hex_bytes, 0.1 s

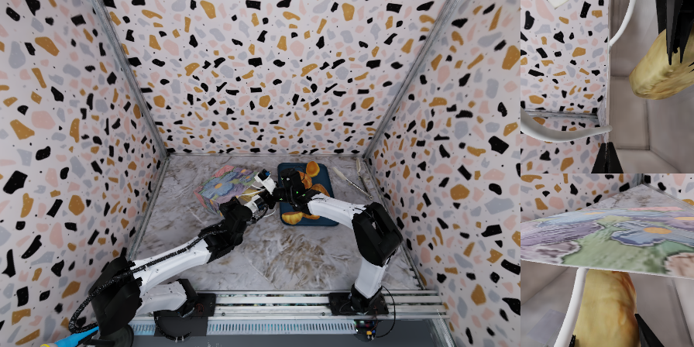R -4 736 499, -84 45 30, 41 18 89, 39. L -84 680 442, -8 29 95, 37 90 -24, 2. Camera 896, 2 77 64, 100 -2 0

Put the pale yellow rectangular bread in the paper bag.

8087FE801800800800ABC800800800800800800FFF
